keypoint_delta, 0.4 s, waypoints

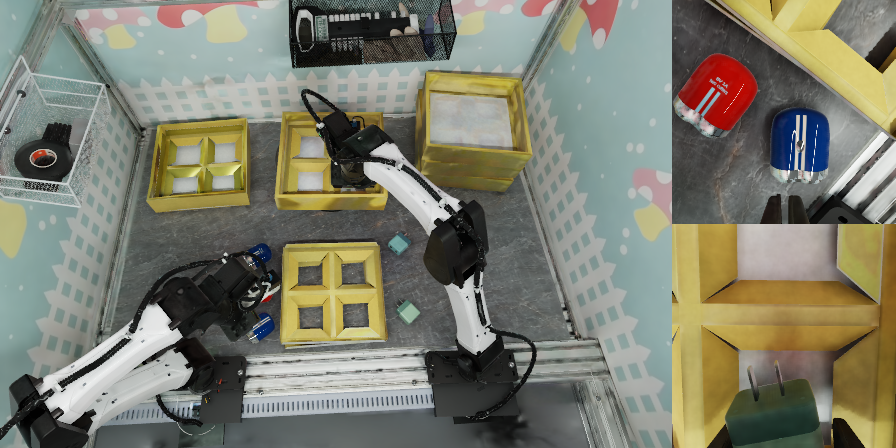R 39 821 542, 1 93 37, 100 -1 -1, 45. L -196 872 223, 17 97 17, 63 2 -78, 2. Camera 979, 0 89 45, 100 0 0

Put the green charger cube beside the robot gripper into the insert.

R500504502510496508483497508 L498515490498501490499502491
